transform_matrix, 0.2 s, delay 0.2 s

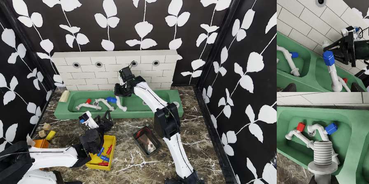R 482 51 180, 35 56 -75, 23 -83 -51, 18. L 301 105 215, 100 -7 -5, -2 -79 61, 70. Camera -143 -71 889, 67 -1 -74, -1 -100 0
right matrix: 0.908 0.229 0.350 0.482 -0.007 -0.828 0.560 0.051 0.418 -0.511 -0.751 0.180; gripper: 0.018
left matrix: 0.080 -0.022 0.997 0.301 0.607 -0.792 -0.066 0.105 0.791 0.610 -0.050 0.215; gripper: 0.070

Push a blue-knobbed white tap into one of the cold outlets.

right matrix: 0.911 0.089 0.403 0.479 -0.200 -0.759 0.619 0.080 0.361 -0.645 -0.674 0.199; gripper: 0.000
left matrix: 0.080 -0.022 0.997 0.301 0.606 -0.792 -0.066 0.105 0.791 0.609 -0.050 0.215
